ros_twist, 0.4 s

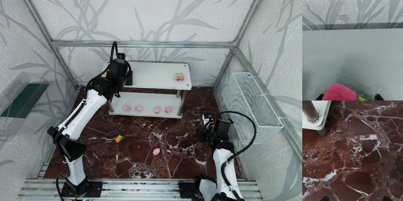R 278 -345 139, 69 6 -72, 8 -100 0, 53. L 482 87 374, 89 -4 -46, -5 -100 -2, 49. Camera -110 -52 894, 62 0 -78, 1 -100 0

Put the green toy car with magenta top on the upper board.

right_twist: {linear: {x: 0.000, y: 0.000, z: 0.000}, angular: {x: 0.00, y: 0.00, z: 0.00}}
right_gripper: {position: 0.053}
left_twist: {linear: {x: 0.002, y: 0.003, z: 0.000}, angular: {x: 0.00, y: 0.01, z: -0.01}}
left_gripper: {position: 0.070}
